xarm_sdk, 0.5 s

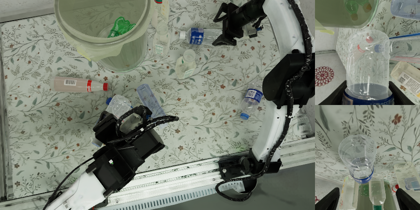R 485 -294 101, 12 47 -87, -96 28 2, 89. L 235 116 165, 69 22 -69, -57 -41 -71, 59. Camera 149 -9 771, 17 -3 -98, -20 -98 0
right.set_servo_cartesian([484.8, -293.8, 100.8, 178.8, 29.0, -107.1])
right.set_gripper_position(807)
left.set_servo_cartesian([234.8, 116.2, 164.8, -134.1, -8.9, -63.7])
left.set_gripper_position(531)

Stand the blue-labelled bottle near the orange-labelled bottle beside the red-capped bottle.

right.set_servo_cartesian([489.6, -306.6, 98.9, 179.5, 27.0, -108.7])
right.set_gripper_position(811)
left.set_servo_cartesian([280.1, 184.1, 168.0, -136.8, 13.4, -67.4])
left.set_gripper_position(431)
